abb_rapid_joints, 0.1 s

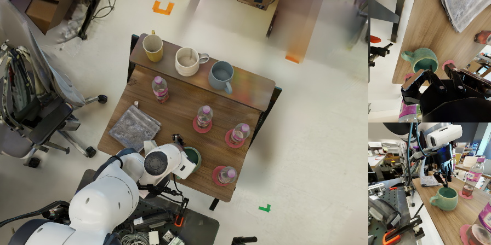R joints 24 24 -19 -142 24 183 46, 544 -21 122, 31 -11 -94, 84 49 22, 44. Camera 391 -90 1264, 22 10 -97, 40 -91 0
MoveAbsJ [24.2,24.2,-19.4,-141.9,23.6,183.4,46.1], vmax, fine, tool0;
g_MoveTo 43.9;

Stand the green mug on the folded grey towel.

MoveAbsJ [17.8,32.2,-13.8,-136.3,23.5,186.2,45.8], vmax, fine, tool0;
g_MoveTo 43.7;
